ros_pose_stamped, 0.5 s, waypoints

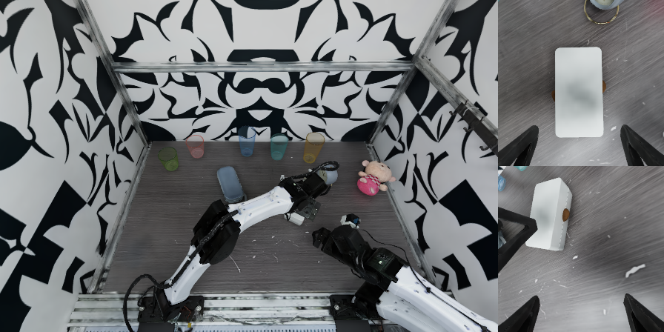R 189 -208 91, 62 17 -77, -28 -86 -42, 89. L 322 -130 103, 42 -23 -88, -51 -86 -2, 89. Camera -121 69 890, 62 -1 -78, -1 -100 1
right_pose: {position: {x: 0.1894, y: -0.2082, z: 0.0912}, orientation: {x: -0.917, y: 0.207, z: -0.301, w: 0.159}}
right_gripper: {position: 0.0890}
left_pose: {position: {x: 0.3225, y: -0.1301, z: 0.1027}, orientation: {x: 0.934, y: -0.259, z: 0.239, w: 0.058}}
left_gripper: {position: 0.0888}

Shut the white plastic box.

right_pose: {position: {x: 0.1894, y: -0.2082, z: 0.0911}, orientation: {x: -0.919, y: 0.203, z: -0.300, w: 0.158}}
right_gripper: {position: 0.0897}
left_pose: {position: {x: 0.3209, y: -0.1262, z: 0.1191}, orientation: {x: 0.936, y: -0.247, z: 0.243, w: 0.064}}
left_gripper: {position: 0.0900}
